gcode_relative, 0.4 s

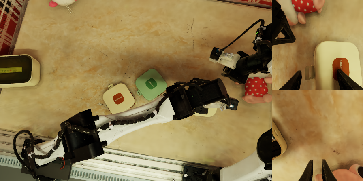R 405 -313 64, 5 17 -98, 95 -32 -1, 14. L 298 -231 95, 31 -54 -78, -94 -3 -35, 61. Camera 153 -4 750, 18 3 -98, 16 -99 0

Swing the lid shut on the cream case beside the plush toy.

T1 G91 G1 X14.1 Y-9.3 Z2.2 A0.0 B0.4 C0.0 S13.9
T2 G91 G1 X22.9 Y0.5 Z-32.0 A0.2 B6.3 C0.2 S62.0
